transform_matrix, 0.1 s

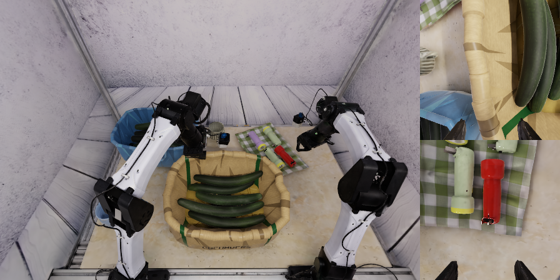R 437 -345 175, 23 11 -97, 42 -91 -1, 48. L 361 78 257, 20 -31 -93, -97 8 -24, 44. Camera -70 61 803, 66 -1 -75, -3 -100 -1
right matrix: 0.877 0.424 0.226 0.437 0.409 -0.906 0.112 -0.345 0.252 -0.006 -0.968 0.175; gripper: 0.048
left matrix: -0.152 -0.968 0.202 0.361 -0.947 0.084 -0.310 0.078 0.283 -0.238 -0.929 0.257; gripper: 0.044

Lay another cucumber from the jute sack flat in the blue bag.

right matrix: 0.876 0.424 0.228 0.438 0.409 -0.905 0.112 -0.345 0.254 -0.005 -0.967 0.175
left matrix: -0.051 -0.986 0.159 0.331 -0.954 0.001 -0.301 0.039 0.297 -0.167 -0.940 0.262
